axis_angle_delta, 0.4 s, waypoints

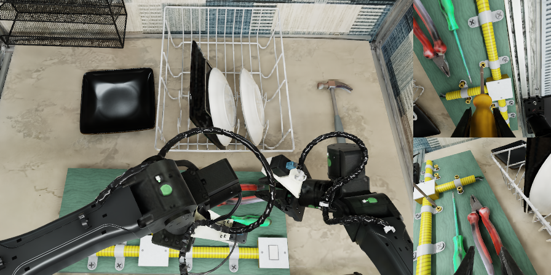R 229 -152 144, 28 80 -54, 92 -38 -9, 30. L 141 19 204, 2 -5 -100, -97 26 -3, 24. Camera 14 -6 881, 42 -3 -91, -3 -100 2

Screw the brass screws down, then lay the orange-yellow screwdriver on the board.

right position: 0.0 0.0 0.0; gripper: 3.0
left position: -0.1 0.3 0.7; rotation: -0.88 -0.22 0.43 1.4; gripper: 0.0
